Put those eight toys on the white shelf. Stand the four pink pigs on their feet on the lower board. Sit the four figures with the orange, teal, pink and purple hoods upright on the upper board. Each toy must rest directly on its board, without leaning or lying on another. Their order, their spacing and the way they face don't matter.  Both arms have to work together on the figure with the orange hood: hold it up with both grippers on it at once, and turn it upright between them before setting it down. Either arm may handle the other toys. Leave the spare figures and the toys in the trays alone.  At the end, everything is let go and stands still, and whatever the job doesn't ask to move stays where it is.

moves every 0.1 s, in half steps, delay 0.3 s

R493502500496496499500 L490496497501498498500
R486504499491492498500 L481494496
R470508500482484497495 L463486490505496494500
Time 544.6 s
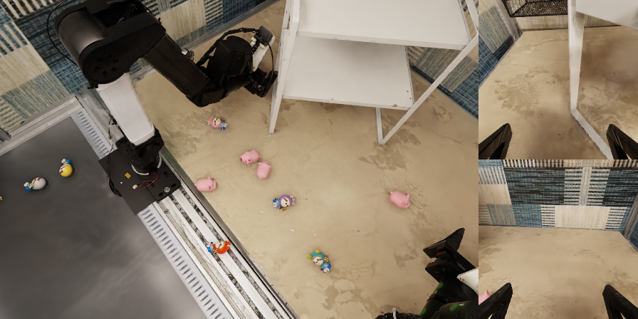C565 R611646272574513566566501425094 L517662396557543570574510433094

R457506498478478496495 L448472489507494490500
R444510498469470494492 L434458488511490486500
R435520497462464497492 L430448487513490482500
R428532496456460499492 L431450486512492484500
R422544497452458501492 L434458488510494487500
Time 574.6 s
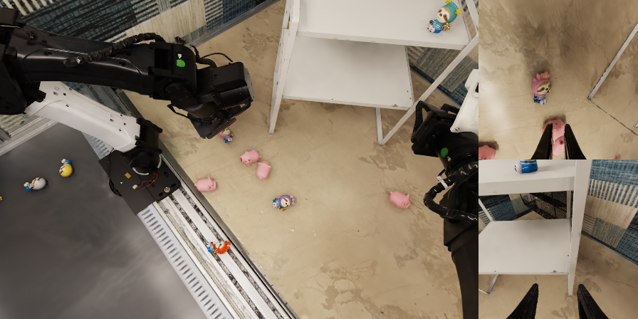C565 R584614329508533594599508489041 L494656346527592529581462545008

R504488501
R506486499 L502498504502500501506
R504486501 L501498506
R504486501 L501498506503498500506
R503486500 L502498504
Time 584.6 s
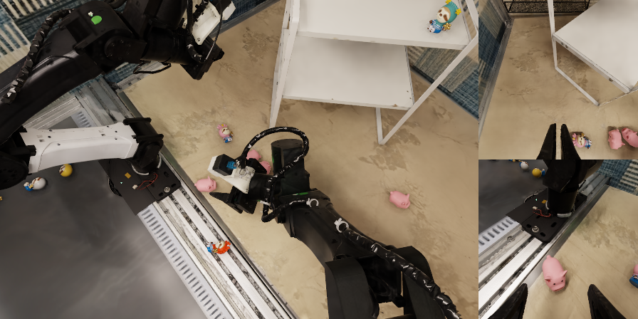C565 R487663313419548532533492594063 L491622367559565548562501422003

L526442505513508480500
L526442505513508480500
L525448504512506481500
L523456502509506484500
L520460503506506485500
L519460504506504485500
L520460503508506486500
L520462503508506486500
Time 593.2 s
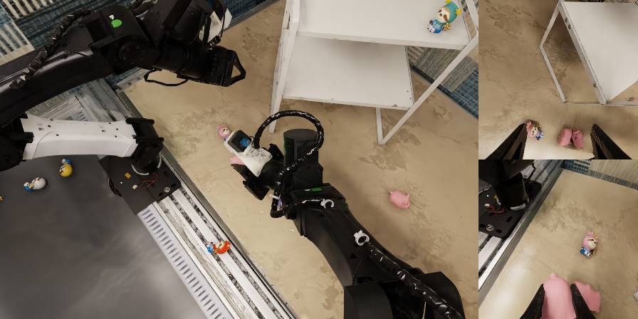C565 R501657324440556556562489577026 L496631360559573535579458456062

R588444526509546502500 L476570479468470516500
R589442524510546503500 L474570481467468518500
R583446519509544504500 L474566485470470517500
R588444519509546504500 L473568482471468518500
R592440517511548506500 L471570478471466518500
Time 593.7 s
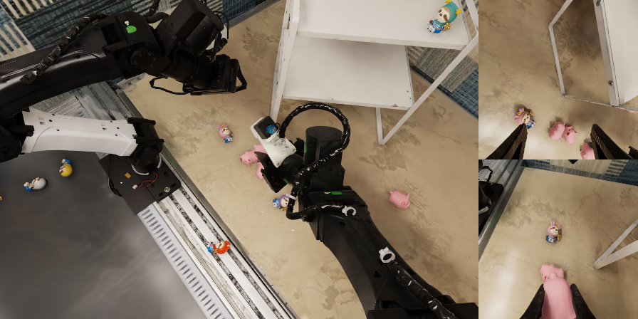C565 R514652328454556569578488561026 L496638357554579529584452476062

R586442515512544504500 L471566478473468520500
R592438514514546505500 L470564483473466520500
R596438512515548506500 L470566483474462521500
R589440511515544506500 L470564483477466520500
R593434509517546508500 L469566482477464520500
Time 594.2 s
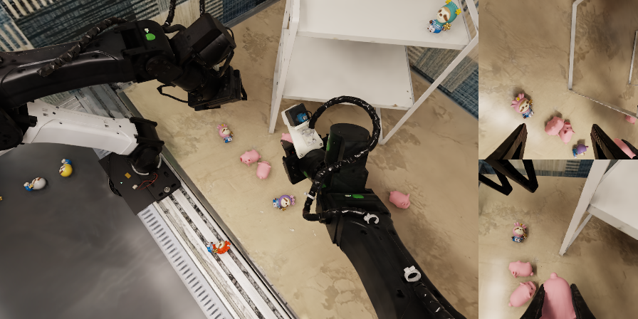C565 R528646331472554579591488541025 L496646354546586524588453498062

R596428509518546506500 L471564486478462519500
R590428507520544507500 L471560486480464520500
R594420508522546507500 L471558486483466520500
R597412507525548506500 L471556486484466521500
R590410507525544506500 L467552488487470520500
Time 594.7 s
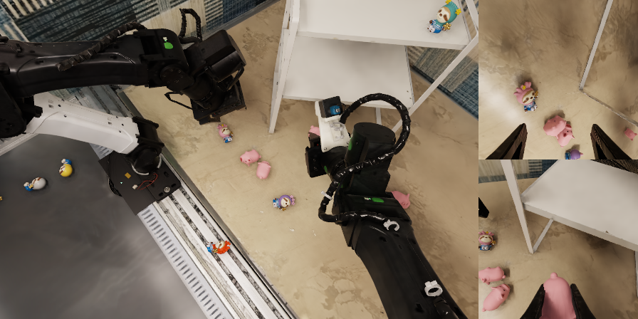C565 R543642332490552585598490518025 L496654350537591519589459521062

R594402508528546506500 L466548489487474520500
R598394506531546506500 L465542494491478518500
R589400504529542504500 L465538494493482520500
R589404511530542503500 L465534494496488519500
R582408517530538503500 L464530495496492519500
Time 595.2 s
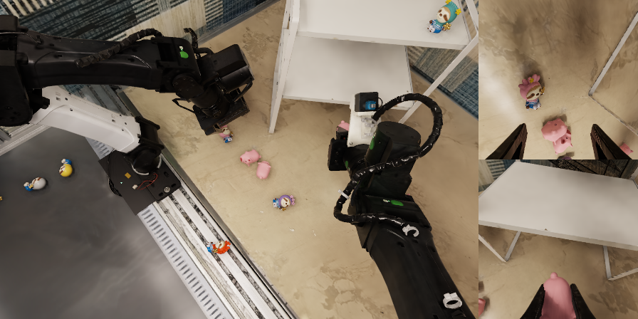C565 R557637332507549587600494495025 L497659348532593517585464538062

R576414519530534503500 L462528497497496518500
R566430525526530502500 L462528497498498519500
R557448527520526503500 L462528497498498519500
R548460529518522503500 L461528496498498519500
R544464525516518502500 L461528496498498519500
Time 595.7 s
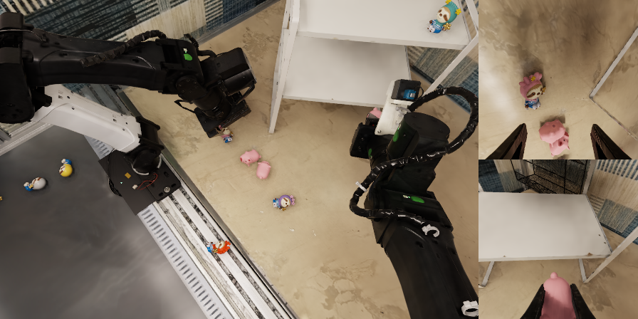C565 R569628334522541588597496477025 L497660348531593517583464542062

R540462517517516500500 L460528497498498519500
R534460518516514499500 L461526496498498519500
R530460520517512498500 L461526496498498519500
R529462524517510498500 L461526496498498519500
R529466524516510499500 L462526497498498519500
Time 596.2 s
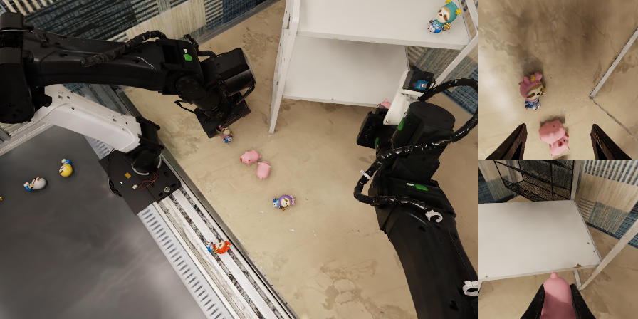C565 R572628337527541587596498472025 L497660348531593517583464542062

R527466520516510499500 L462526497498498519500
R526462515516510499500 L464524498498500519500
R526458509516510499500 L465522496500500517500
R526458509516510499500 L465522496500500517500
R524458508516510499500 L465520496498500516500
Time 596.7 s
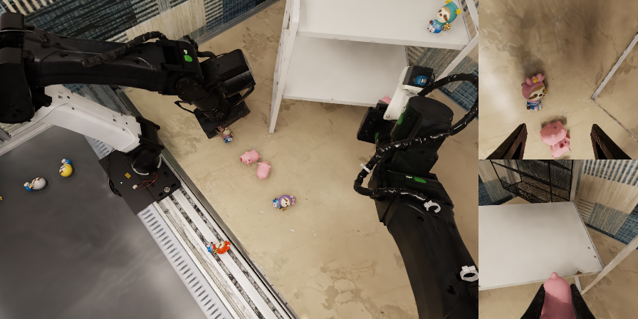C565 R573629340527541587596498471025 L497661348531594517583465543062

R524462508516510499500 L468520496498500516500
R524462508514510498500 L468518496498500516500
R524462508514510498500 L468518496498500516500
R524462508514510498500 L468518496498500516500
R524464508514510498500 L468518496498500516500
R524464508514510498500 L468518496498500516500
R521468506513508500500 L471518496499500514500
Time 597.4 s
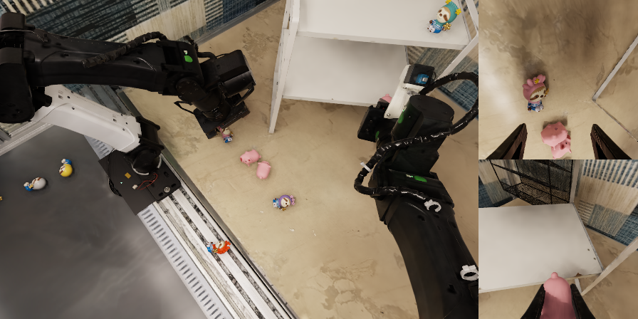C565 R573628340527540587596498471025 L496661348530594518583465543063

R519472504511508498500 L478514499499500512500
R518474503510506500500 L487508500500500507500
R518474503510506500500 L494504501
R516474505510506500500 L496502499
R515474504510506500500
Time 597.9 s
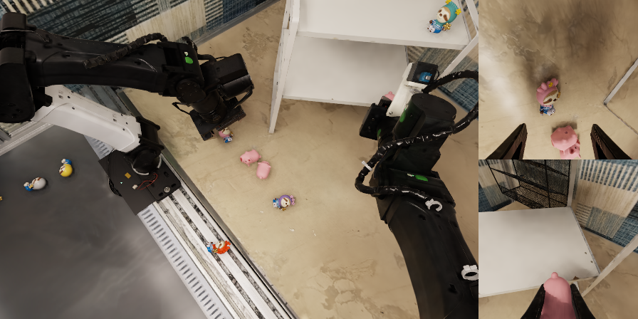C565 R574627341529539588595498470025 L493663347524596517585471543063

R514474505510506500500
R514476505510506500500
R515476504510506500500
R515476504510506500500
R515476504510506500500
R514476505511506498500
R514476505511506498500
R512478504508504499500
R512484501506504499500
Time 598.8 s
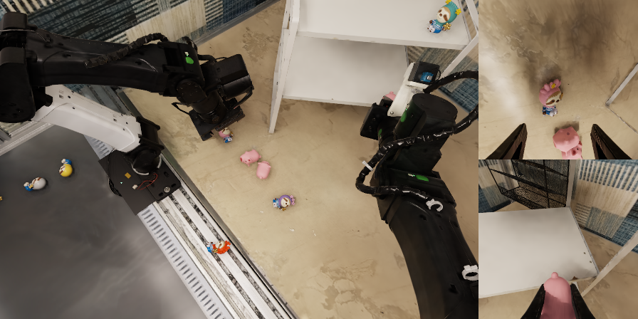C565 R574626341529538588595499469025 L492663347524596517586471543063

R512486501506504499500
R510486503506504499500
R513500520503502500500 L498514509497496510500
R516516535499502502500 L497526518494492521500
R515516534 L500524517496494519500
R517518530 L507520518495494516500
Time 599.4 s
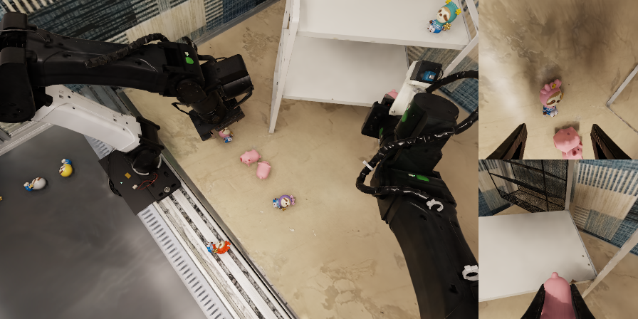C565 R575625341530537588595499469025 L492664347523596516586472543063

R518510526 L515510516496496512500
R520502527502504501500 L517508518497494510500
R518502523 L516512515497496510500
R514500518 L515508514498496509500
R512504514 L516508512498496509500
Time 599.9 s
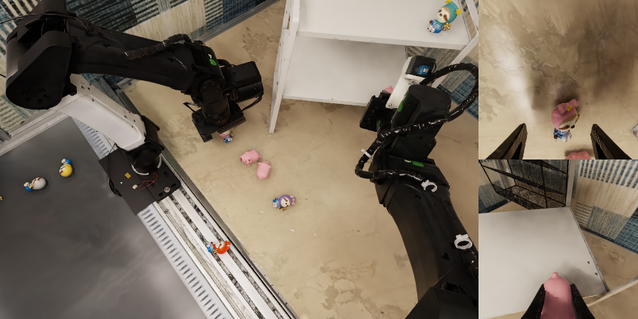C565 R577631348530539587595499468025 L490672349504599512588491547063

R513504512 L516506512498496506500
R513504512 L514504511498498506500
R513504512502502501500 L513506510498498506500
R513502510 L513502510
R511504508 L511498508
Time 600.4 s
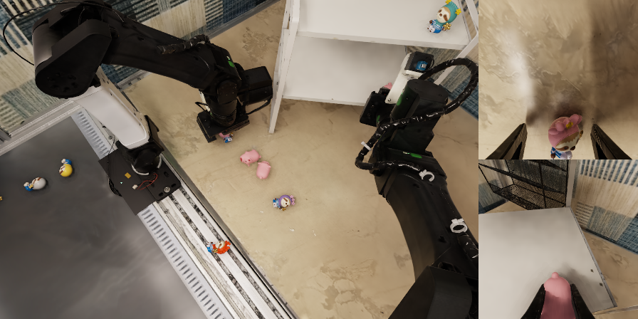C565 R578632351530540587595499468024 L490676350495599509588500548063

R511508506 L512494507
R508508503 L512492507
R508508503 L512492507
R506508502 L512492507
R506508502 L512492507
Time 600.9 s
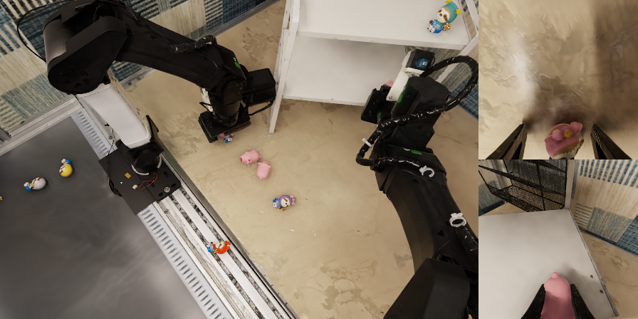C565 R579632352530539587595499468024 L490677350492599509588503547063

R507508500 L512492507
R507508500 L508494506
R506506499 L503496502
R506506499
R506508499
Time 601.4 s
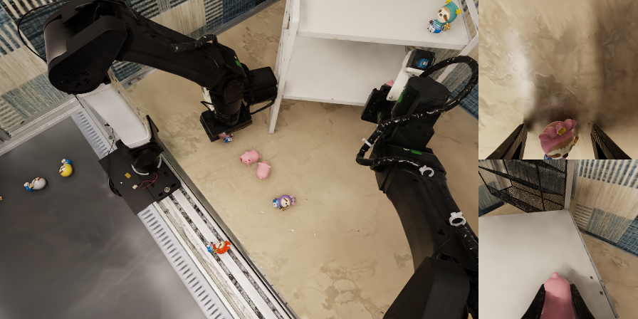C565 R580632353530539587595499467024 L492676351494599509588501548063

R506506499
R506506499
R506506499
R503506500
R503506500
R503506500
R503506500
R503506500
R503506500496502502506
R501506498
R501506498
R498506496
R498506496
R498506496
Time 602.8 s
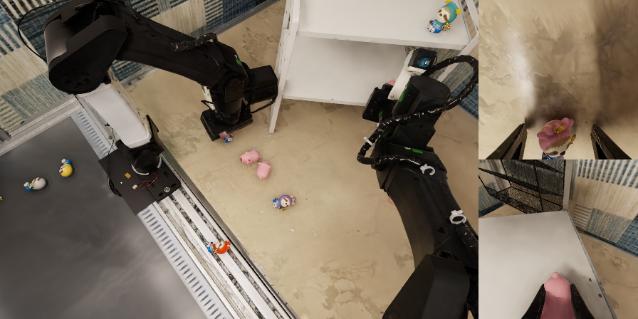C565 R580632353531539587594500467024 L492676351493599509588501548063

R498506496
R498506496
R498506496497500500517 L500500500500500500495
R498506496497500500517 L500500500500500500495
R500504497498500499512 L500500500500500500492
L500500500500500500492
L500500500500500500492
L500500500500500500492
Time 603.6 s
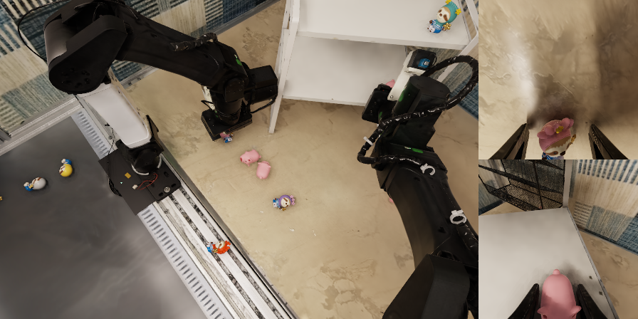C565 R580633353530541586594500467040 L492676351493599509588501548056

L500500500500500500492
L500500500500500500492
L500500500500500500492
L500500500500500500492
L500500500500500500492
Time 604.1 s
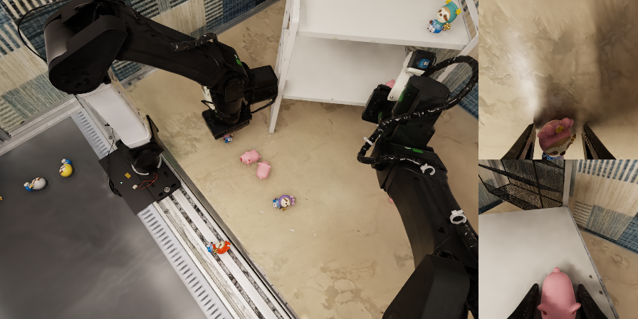C565 R580633353530541586594500467040 L492676351493599509588501548042

L500500500500500500492
L502500501500500500492
L500500500500500500495
L500500500500500500495
L500492500502500494506
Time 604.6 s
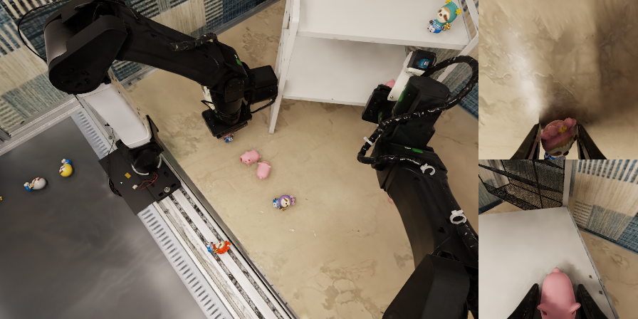C565 R580633353531540586594500467040 L491676351493599509588501548033

L502484501504500488500
L503466500508500479500
L502454497512502471500
L504442488516508469500
L504436481519512472500
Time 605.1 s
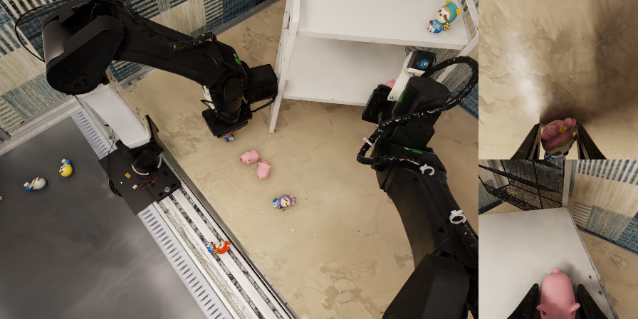C565 R580633353531540586594500467040 L493673351498599511588496548033

L514432471521520478500
L520430467525522484500
L520444477521518488500
L527436480524518488500
L530430480528518486500
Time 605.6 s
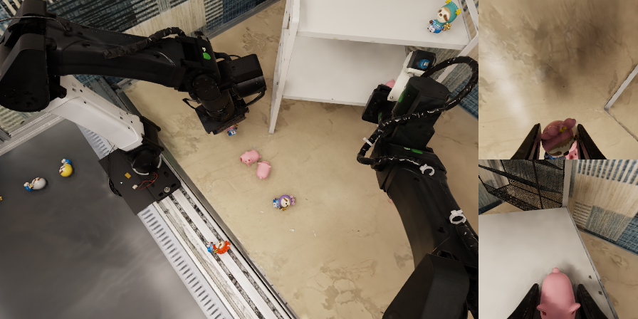C565 R580633353531540586594499467040 L495661347517596520590476538033

L529434482525518486500
L534430481526518485500
L535428484531518486500
L531434486528516489500
L536432485530518487500
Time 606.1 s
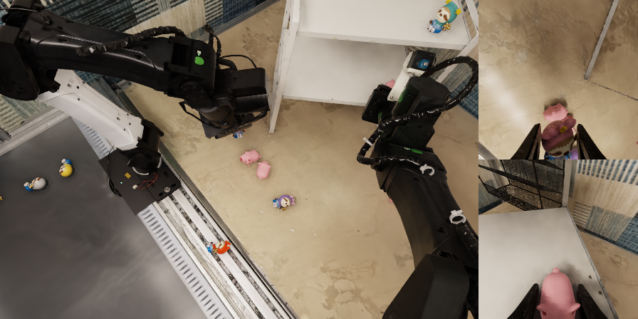C565 R580633353531540586594499467040 L500649341526592530592467520033

L536428489534518488500
L533436490531516488500
L537430490532518487500
L539426492535518486500
L536432492531518488500
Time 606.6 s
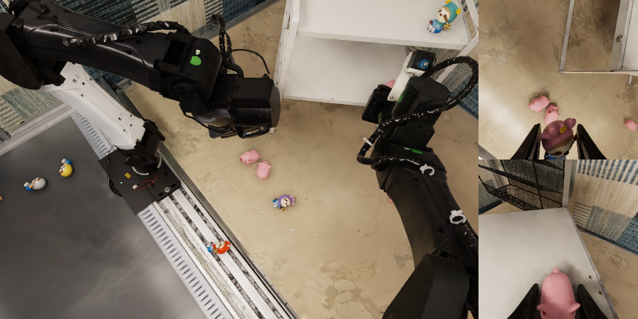C565 R580633353531540586594499467040 L507637335537584539592460501033

L540426493536520489500
L542424494538520489500
L539430494536518489500
R496498489 L542426497538518489500
R493496480 L546420499541518488500
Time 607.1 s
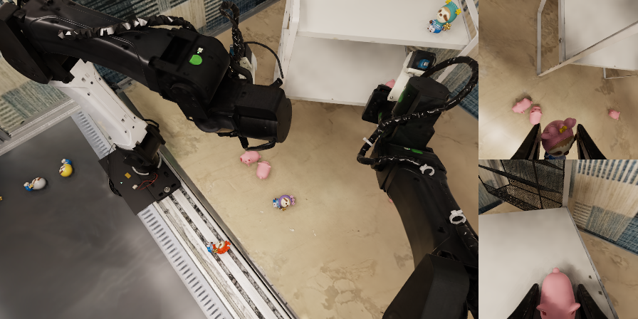C565 R580633353531540586594499467040 L513625332546575548589456484033

R493492480 L542426497538516489500
R488484466499500502500 L546420499541516488500
R483480455 L550416500542516487500
R485478454 L549420501540514487500
R480480450496504505500 L554414501541514486500
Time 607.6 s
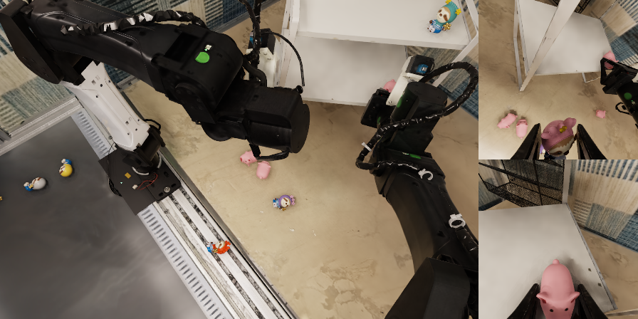C565 R580634350531540586594499467040 L521614330554563556584458466033

R474484448496506509500 L558410503542514484500
R470490450493508510500 L558412503539512484500
R460498453491510516500 L560408510539508484500
R458506459490514520500 L563404512540506483500
R458518459486518522500 L564404515539504482500
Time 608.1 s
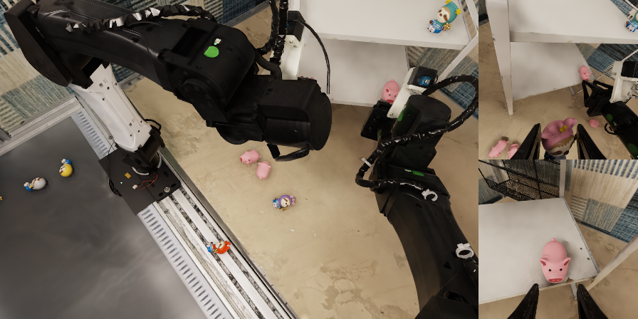C565 R577633341532543585594500465040 L530602330562548562578464450033

R458526459484522525500 L565402523539502482500
R458530459482524527500 L567398527537500480500
R460530457481526528500 L567394530536498479500
R457532453480528530506 L565396536533496480500
R456530452482532531506 L565398543532496481500
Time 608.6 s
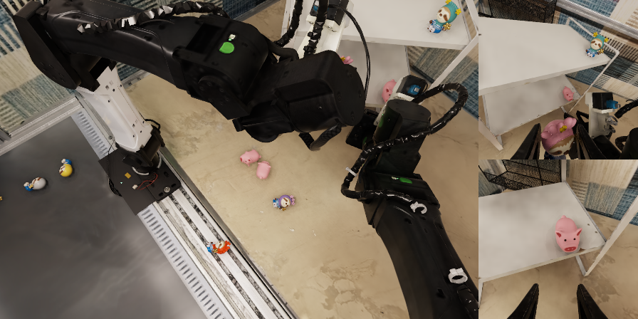C565 R568635335534551579590507457040 L541590332567531567574474438033

R461520458484530528500 L554408541527496480500
R457516458483532530506 L548420553522498481500
R455514457482536531506 L543432562517500480500
R465508464486530525500 L533442550512502481500
R460520457482532527506 L529458549509504482500
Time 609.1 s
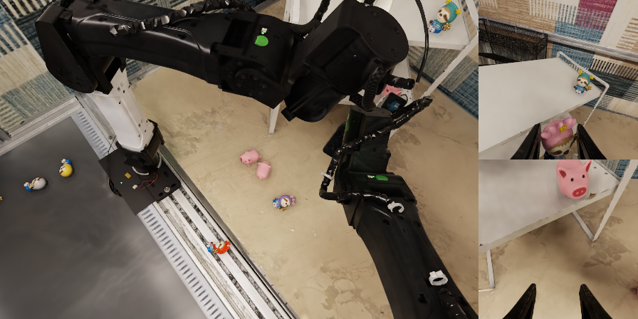C565 R559643328534566567581515444048 L552580340566516574575484436033

R457534450477534530506 L525472546505508484500
R447538448474538535509 L521482546504508485500
R439546445470540537506 L518492543504508488500
R438558439465540536500 L514488518504508488500
R437564433461540538500 L512480501502510487500
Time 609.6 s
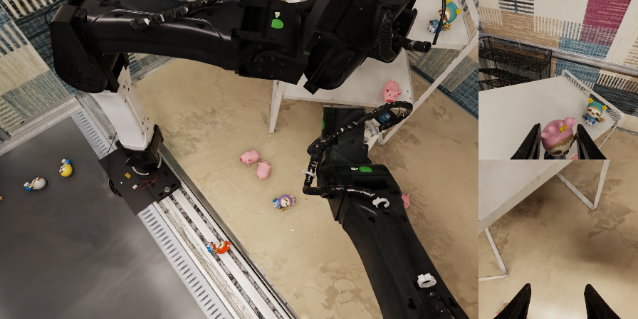C565 R550645323532576557567525430058 L556577354564511576577484438033

R434564431463540540500 L509474494501508486500
R431560431463540542500 L506474495501506486500
R432556434463538540500 L505474496501506486500
R437550438465534536500 L505474496501506486500
R446542445470530530500 L505474496501506486500
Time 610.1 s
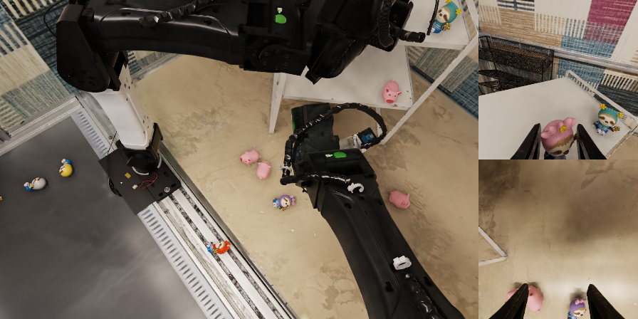C565 R538653315524589539544526414061 L558579356565511575576485437033

R454536448471524526500 L504474498501504486500
R462532454474520521500 L504474498501504486500
R467530458474518518500 L501476498502504487500
R470526460476514515500 L501476498501504488500
R473524462477512510500 L501478498501502488500
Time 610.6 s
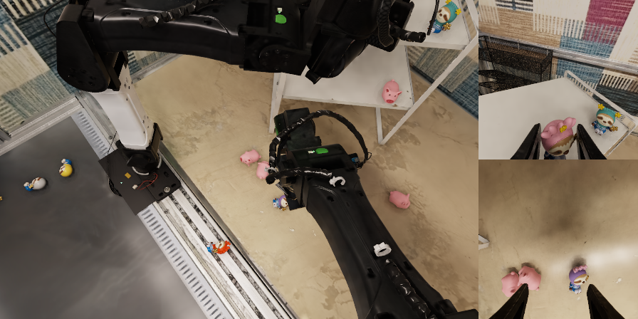C565 R530659309512596527525523406061 L558579356566510575575484436033

R476522465477510510500 L500478500501502488500
R478522463477508510500 L500478500501502488500
R479522464477508510500 L500478500501502488500
R481518466480506507500 L500478500501502488500
R486518469481504506500 L500478500501502488500
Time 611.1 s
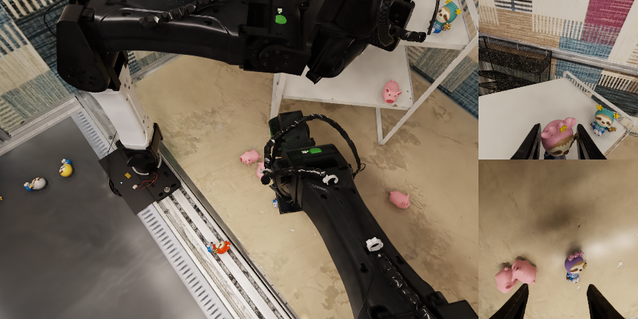C565 R526661307507597522517521404061 L558578356566510575575484436033

R487516470480502503500 L500480500500502490500
R492516471482502501500 L497484500500502493500
R494516471482502501500 L497488500500500493500
R493514472483500500500 L497490500
R493514472483500500500 L496490502
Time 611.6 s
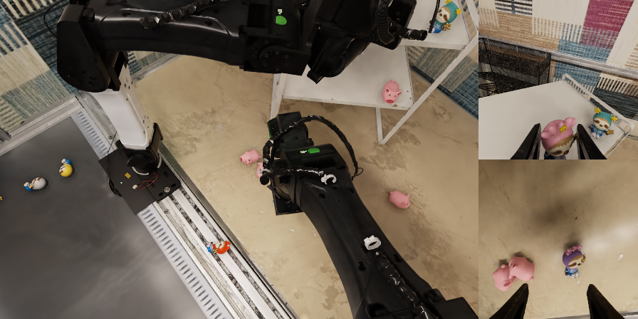C565 R524662307504598521514520403061 L559577356566508574574483435033

R493514472483500500500 L494490501
R493514472483500500500 L494492501
R493514472483500500500 L494492501
R493514472483500500500 L494490501
R496512475484500501500 L494490501
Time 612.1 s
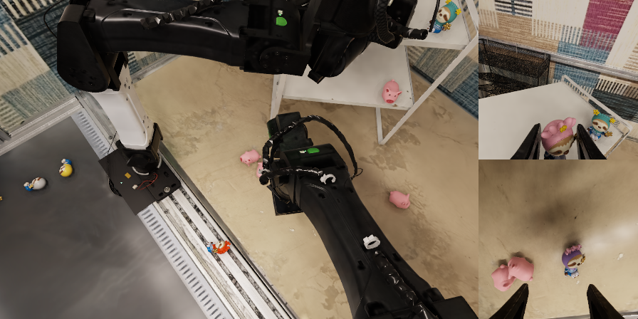C565 R524662307504598521514520403061 L559577356567507574574482435033

R499506482489502502500 L494490501
R502502487493502500500 L494490501
R502498491 L494490501
R502498494 L494490501
R502500494 L494490501
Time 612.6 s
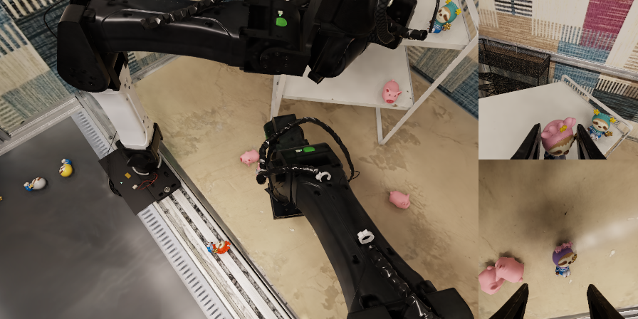C565 R523663304504599515514514402061 L559577356567507574574482435033

R501500496 L494492501
R501500496 L494492501
R501500496 L494494501
R502500494 L497494500
R502500494 L497496500
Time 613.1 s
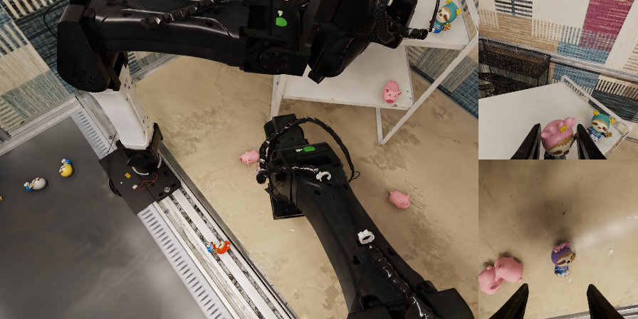C565 R523663304504599515513514402061 L559576356567506574574481435033

R502502494 L497496500
R502502494 L497496500
R502502494 L497496500
R502502494 L497496500
R507514498496502499500 L513516500499500504500
R512524501493506500500 L524532498500500507500
R512526501493506500500 L527534498500500507500
R515528504491508498500 L535544496500500510500
R514526505493508500500 L540550497499500512500
R515524506494508498500 L540550497499500512500
R516526502493506500500 L534542498498500509500
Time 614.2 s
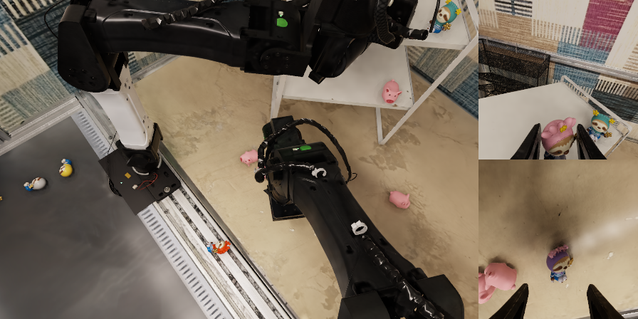C565 R523668303505599510512509401061 L560579356566508574574483435033

R513522502494506498500 L530534497
R512518504496506499500 L526526499
R511516506496506499500 L526526499498498503500
R510510503 L523522500
R510512503 L524522498
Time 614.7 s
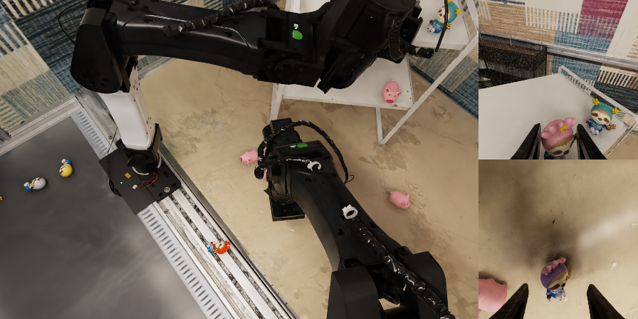C565 R524672303506600505510504401061 L564584355566510574575486435033

R510514503496504499500 L521518498
R510514503 L518514499497498500500
R510512503 L517510500
R510504500 L516508499
R510500500 L516506499
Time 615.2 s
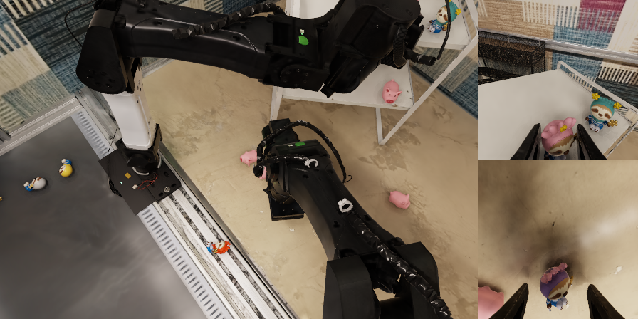C565 R524675304506600503509502400061 L565587355566512574575488435033

R510500500 L514506501
R506500499 L516506499
L513506500
L513506500
L513506500
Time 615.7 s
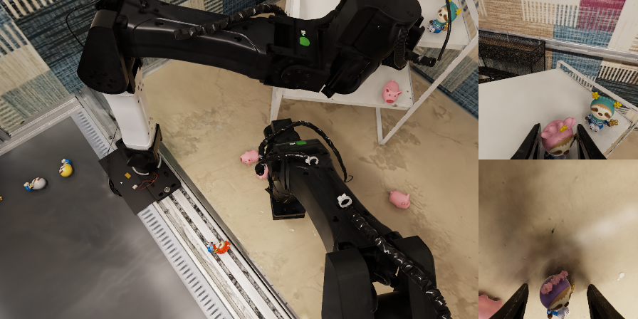C565 R525675304506600502508502400061 L566587355566512574575488435033

L513506500
L513506500
L513508500
L507506500
L503508500
L502508501
L502508501
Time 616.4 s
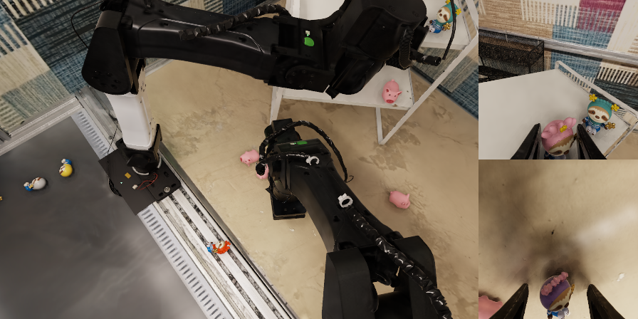C565 R526675304506600502508502400061 L567587355566512574575486435033

L502508501
L502508501
L502508501
L502508501
L502508501
L500508500
L500508500
L500508500
L500508500
L500508500
R500500500500500500495 L500508500500500503514
R500500500500500500495 L500508500500500503511
R500500500500500500492 L500508500500500503507
R500500500500500500492 L499512502
R500500500500500500492 L499512502
